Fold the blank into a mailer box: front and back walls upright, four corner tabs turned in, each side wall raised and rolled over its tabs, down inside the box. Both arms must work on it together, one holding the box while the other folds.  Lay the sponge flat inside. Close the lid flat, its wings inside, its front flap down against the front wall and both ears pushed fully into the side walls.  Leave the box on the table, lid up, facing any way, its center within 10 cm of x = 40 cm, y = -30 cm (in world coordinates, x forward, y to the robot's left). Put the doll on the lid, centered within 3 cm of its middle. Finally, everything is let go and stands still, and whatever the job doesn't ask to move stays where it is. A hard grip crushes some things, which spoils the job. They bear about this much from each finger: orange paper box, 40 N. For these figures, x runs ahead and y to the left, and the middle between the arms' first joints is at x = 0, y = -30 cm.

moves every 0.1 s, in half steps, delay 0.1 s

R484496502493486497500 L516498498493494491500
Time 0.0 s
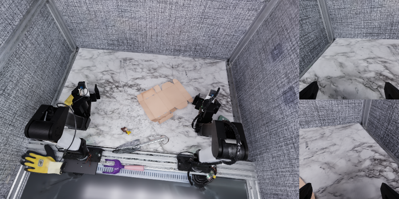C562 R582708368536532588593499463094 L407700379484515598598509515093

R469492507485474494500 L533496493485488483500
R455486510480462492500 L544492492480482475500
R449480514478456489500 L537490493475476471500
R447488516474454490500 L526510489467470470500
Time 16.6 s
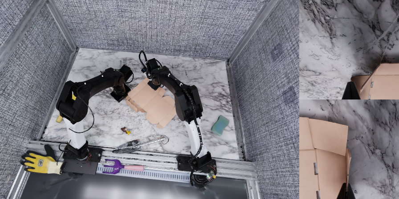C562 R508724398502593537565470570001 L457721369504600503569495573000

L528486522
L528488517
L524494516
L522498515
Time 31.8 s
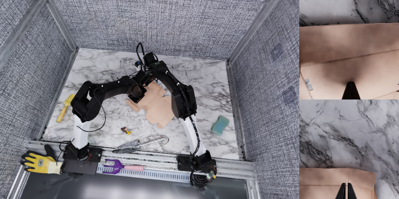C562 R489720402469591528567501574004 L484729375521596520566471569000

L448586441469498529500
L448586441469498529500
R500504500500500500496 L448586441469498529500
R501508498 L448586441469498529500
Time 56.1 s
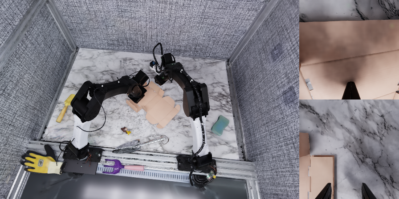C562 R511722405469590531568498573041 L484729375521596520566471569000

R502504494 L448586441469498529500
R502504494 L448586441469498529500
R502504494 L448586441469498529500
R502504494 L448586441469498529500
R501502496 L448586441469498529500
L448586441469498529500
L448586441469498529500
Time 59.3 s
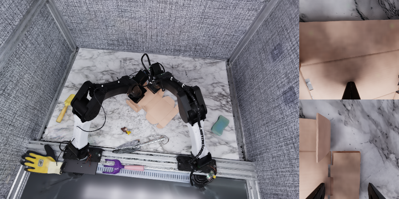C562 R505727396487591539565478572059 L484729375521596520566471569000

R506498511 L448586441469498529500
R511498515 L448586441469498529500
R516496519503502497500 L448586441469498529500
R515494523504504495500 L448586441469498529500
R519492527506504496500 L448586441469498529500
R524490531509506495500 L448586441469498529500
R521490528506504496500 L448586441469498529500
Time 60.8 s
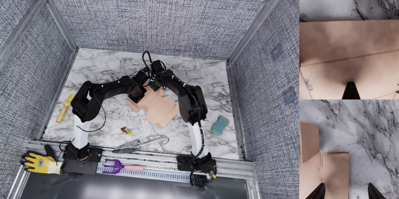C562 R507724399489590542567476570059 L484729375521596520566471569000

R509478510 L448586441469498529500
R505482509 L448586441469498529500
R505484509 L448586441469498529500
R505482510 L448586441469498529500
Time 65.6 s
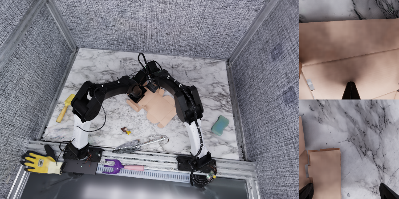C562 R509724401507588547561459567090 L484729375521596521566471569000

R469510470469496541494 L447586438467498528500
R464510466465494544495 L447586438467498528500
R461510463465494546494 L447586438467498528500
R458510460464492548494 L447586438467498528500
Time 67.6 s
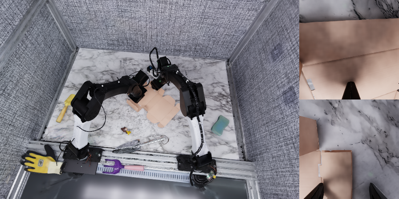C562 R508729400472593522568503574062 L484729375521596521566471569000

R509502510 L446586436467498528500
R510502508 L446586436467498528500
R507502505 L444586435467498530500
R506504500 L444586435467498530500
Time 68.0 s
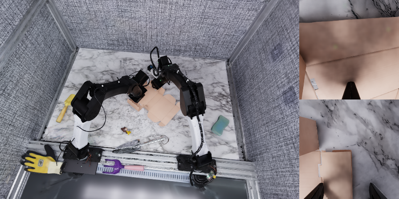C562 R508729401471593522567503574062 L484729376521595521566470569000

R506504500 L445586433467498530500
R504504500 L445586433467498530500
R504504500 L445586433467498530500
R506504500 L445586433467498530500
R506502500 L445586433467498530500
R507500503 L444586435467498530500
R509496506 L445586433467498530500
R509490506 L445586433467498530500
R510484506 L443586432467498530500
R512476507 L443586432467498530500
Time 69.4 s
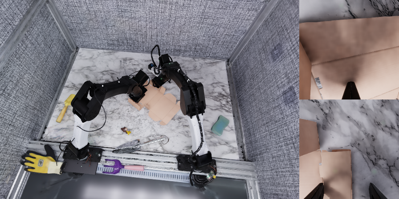C562 R509727403471593522568504574062 L485729376522595522566469569000

R506482500 L442586430464498531500
R506482500 L442586430464498531500
R504484500 L442586430464498531500
R504486500 L442586430464498531500
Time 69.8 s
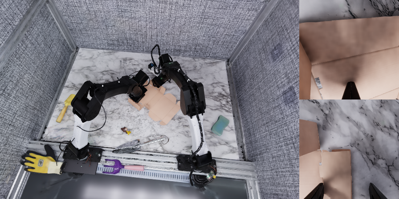C562 R509727403471593522568504574062 L485729376522595522566469569000

R504486500 L442586430464498531500
R500488496 L442586430464498531500
R495492491 L442586430464498531500
R495492491 L442586430464498531500
R492494488 L442586430464498531500
R487496484 L442586430464498531500
R485496483 L442586430464498531500
R485492483510498491500 L442586430464498531500
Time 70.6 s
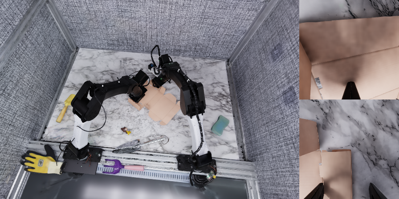C562 R509728403471593522568504574062 L485729376522595522566469569000

R485484483521498480500 L442586430464498531500
R486482482531500469500 L442586430464498531500
R484484481535500465500 L442586430464498531500
R486488482523500475500 L442586430464498531500
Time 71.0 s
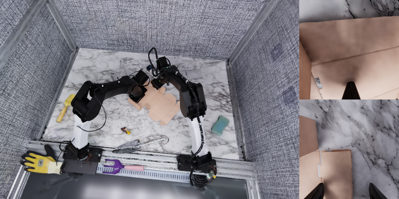C562 R509728402480592533567488573062 L485729376522595522566469569000

R486494482510498487500 L442586430464498531500
R486498482 L442586430464498531500
R486498482 L442586430464498531500
R486498482 L442586430464498531500
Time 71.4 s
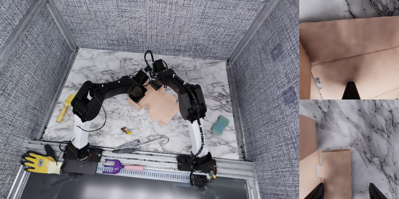C562 R509727402488590541566476571062 L485729376522595522566469569000

R486498482 L442586430464498531500
R486498482 L442586430464498531500
R486498482 L442586430464498531500
R486492482 L442586430464498531500
R484486481 L442586430464498531500
R484478481 L442586430464498531500
R484472481 L442586430464498531500
R486464482 L442586430464498531500
R486456482 L442586430464498531500
R487450484 L442586430464498531500
R491444486 L442586430464498531500
R489450485 L442586430464498531500
R489456485 L442586430464498531500
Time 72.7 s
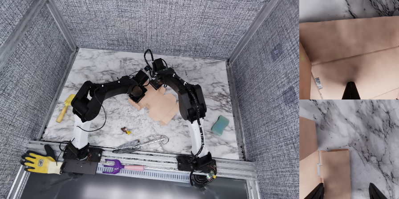C562 R509725402489591541566476571062 L485729376522595522566469569000

R487460484 L442586430464498531500
R487460484 L442586430464498531500
R487460484 L442586430464498531500
R487462484 L442586430464498531500
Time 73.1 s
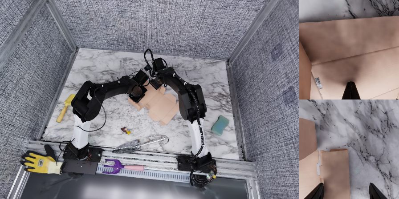C562 R509724403490591541566476571062 L485729376522595522566469569000

R487464484 L442586430464498531500
R485472483497496503500 L442586430464498531500
R481484482496494505500 L442586430464498531500
R478498480493494506500 L442586430464498531500
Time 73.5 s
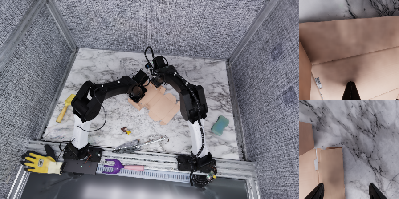C562 R511719403492590543567473569061 L485729376522595522566469569000

R481508482493494506500 L442586430464498531500
R486512486494496504500 L442586430464498531500
R487510490497496503500 L442586430464498531500
R490508492 L442586430464498531500
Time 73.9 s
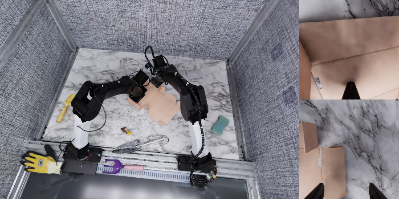C562 R510718402490591541566475570061 L485729376522595522566469569000

R492508493 L442586430464498531500
R498508495 L442586430464498531500
R501506498 L442586430464498531500
L442586430464498531500
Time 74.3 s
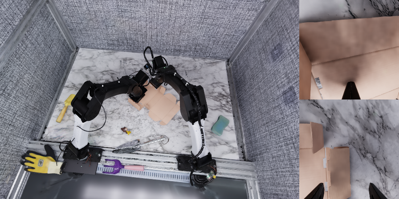C562 R509719401489591540566476572061 L485729376522595522566469569000

L442586430464498531500
L442586430464498531500
L442586430464498531500
L442586430464498531500
L442586430464498531500
L442586430464498531500
L442586430464498531500
R497512501500496500500 L442586430464498531500
R491522501500492500500 L442586430464498531500
R489530500500490500500 L442586430464498531500
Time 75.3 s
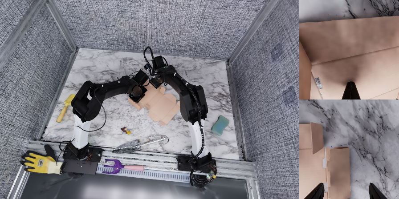C562 R508719401489591541565476572061 L485729376522595522566469569000

R488538497498490499500 L442586430464498531500
R490542498497492501500 L442586430464498531500
R492544499496494500500 L442586430464498531500
R494542498494496500500 L442586430464498531500
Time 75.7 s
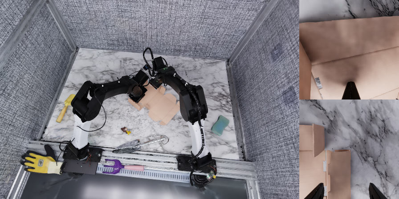C562 R508721402487590542563475573061 L485729376522595522566469569000

R497540497494498498500 L442586430464498531500
R505540504493498497500 L442586430464498531500
R515540512493498497500 L442586430464498531500
R518530515493498497500 L442586430464498531500
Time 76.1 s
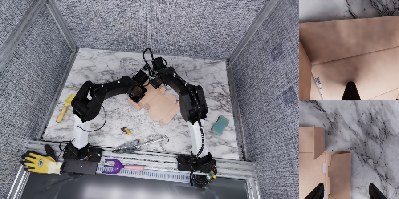C562 R507721402486590542562474574061 L485729376522595522566469569000

R515512517494498500500 L442586430464498531500
R519500518488500504495 L442586430464498531500
R521500519481500510495 L442586430464498531500
R519514512473500515494 L442586430464498531500
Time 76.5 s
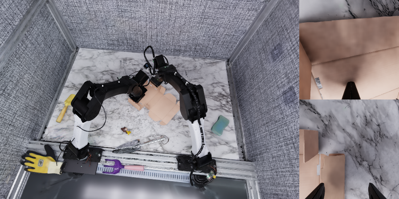C562 R508719406485589543562475574059 L485729376522595522566469569000

R522532500466498517494 L442586430464498531500
R514544486466498510494 L442586430464498531500
R509546482465496512494 L442586430464498531500
R505542481464496516494 L442586430464498531500
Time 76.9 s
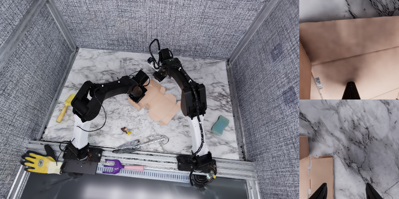C562 R511717410479590537564484575053 L485729376522595522566469569000

R504538484469496514494 L442586430464498531500
R507536481476498508494 L442586430464498531500
R507538477480498503494 L442586430464498531500
R502534479484498502494 L442586430464498531500
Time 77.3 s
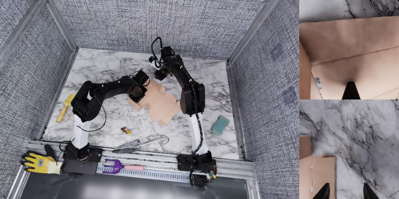C562 R512718410473592528564495577045 L485729376522595522566469569000

R501532486487498501500 L442586430464498531500
R501532487488498502500 L442586430464498531500
R502528490489500500500 L442586430464498531500
R503520493494500500500 L442586430464498531500
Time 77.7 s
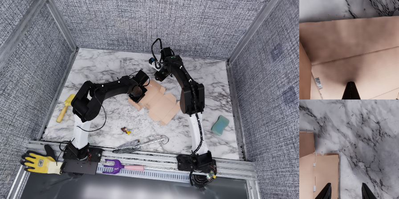C562 R511720408472593524563499577042 L485729376522595522566469569000

R504506500 L442586430464498531500
R503498503 L442586430464498531500
R503496503 L442586430464498531500
R501496503 L442586430464498531500
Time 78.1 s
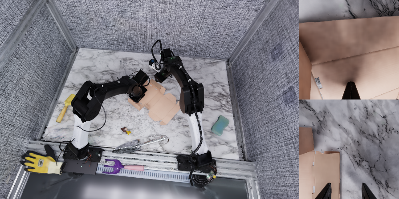C562 R512722408472594521563501577042 L485729376522595522566469569000

L442586430464498531500
L442586430464498531500
R499496502 L442586430464498531500
L442586430464498531500
L442586430464498531500
L442586430464498531500
L442586430464498531500
L442586430464498531500
L442586430464498531500
L442586430464498531500
L442586430464498531500
L442586430464498531500
R488494487513500490510 L442586430464498531500
R477490472525500480510 L442586430464498531500
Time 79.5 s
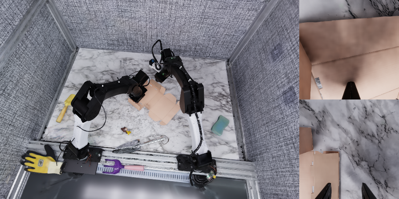C562 R512722408472594522564501577043 L485729376522595522566469569000

R474486462532502474516 L442586430464498531500
R460464476544502474510 L442586430464498531500
R469468503541504484506 L442586430464498531500
R490486515529508492500 L442586430464498531500
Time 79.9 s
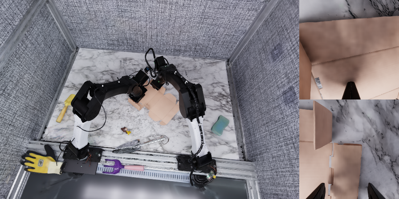C562 R507725398483594529559486579058 L485729376522595522566469569000

R503502525519510497500 L442586430464498531500
R515514521512510498500 L442586430464498531500
R514510514507508498500 L442586430464498531500
R512508507504508500500 L442586430464498531500
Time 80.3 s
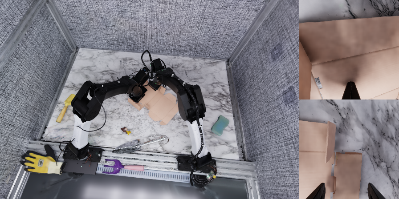C562 R505725400485591538559478577058 L485729376522595522566469569000

R517506511503506499500 L442586430464498531500
R522508515501506498500 L442586430464498531500
R528506522501506498500 L442586430464498531500
R530506527 L442586430464498531500
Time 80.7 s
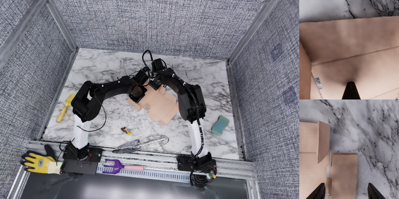C562 R507725402485591540560477576058 L485729376522595522566469569000

R522510521 L442586430464498531500
R512516507 L442586430464498531500
R509514499494500498500 L442586430464498531500
R507506498494500498500 L442586430464498531500
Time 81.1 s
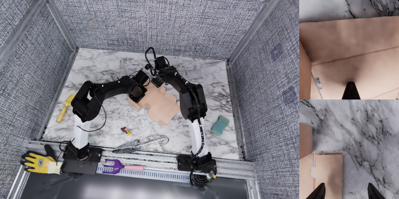C562 R510723405485590542562475575058 L485729376522595522566469569000

R509498504492500499500 L442586430464498531500
R510494506491502501500 L442586430464498531500
R515498506486502503496 L442586430464498531500
R517508500481500505500 L442586430464498531500
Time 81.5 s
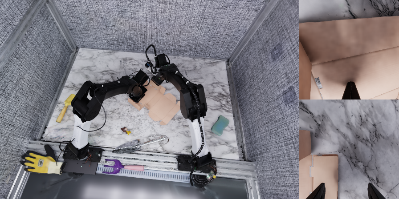C562 R510720407485589542562475575058 L485729376522595522566469569000

R513518494481500503500 L442586430464498531500
R510526487484500502500 L442586430464498531500
R505528483487500499500 L442586430464498531500
R500524485489498500500 L442586430464498531500
